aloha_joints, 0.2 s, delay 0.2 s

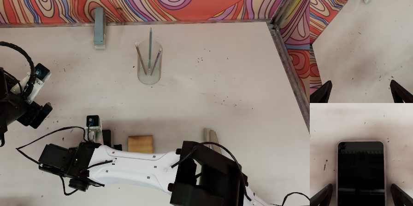R joints 74 133 101 -48 27 68, 209 131 14, 48 2 -88, 4 -100 0, 92. L joints 1 69 41 -17 1 41, 340 304 130, 70 -1 -71, -47 -76 -45, 91. Camera 0 5 723, 47 -5 -88, -3 -100 4
[0.010, 1.199, 0.714, -0.302, 0.017, 0.716, 0.99, 1.289, 2.320, 1.762, -0.839, 0.464, 1.193, 0.99]

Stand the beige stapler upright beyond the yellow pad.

[0.010, 1.199, 0.714, -0.302, 0.017, 0.716, 1.00, 1.289, 2.323, 1.776, -0.856, 0.474, 1.195, 0.99]
